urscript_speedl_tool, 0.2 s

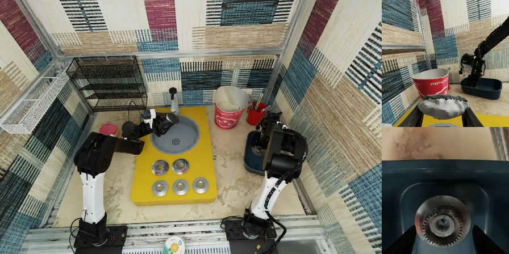R 359 817 542, 11 96 27, 95 -2 -33, 71. L -107 616 569, 93 -27 24, 28 16 -94, 45. Camera 853, -2 77 64, 100 2 0

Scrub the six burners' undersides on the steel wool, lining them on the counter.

speedl(in_tool([-0.003, 0.001, 0.002, 0.00, -0.01, 0.01]), a=5) # right
rq_move(60) # right
speedl(in_tool([0.000, 0.000, 0.000, 0.00, 0.00, 0.00]), a=5) # left
rq_move(143) # left
